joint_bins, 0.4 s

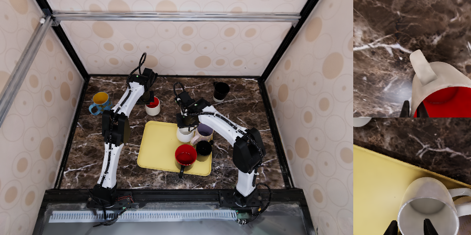R joints 38 110 92 -55 -1 28, 341 -35 125, 21 20 -96, 19 -97 -16, 30. L joints -18 141 133 -73 -7 -22, 495 169 76, 18 7 -98, 10 -99 -5, 7. Camera -105 20 997, 48 -2 -87, -1 -100 2

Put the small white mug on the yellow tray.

107 135 143 122 127 101 99 120 111 106 130 124 106 0
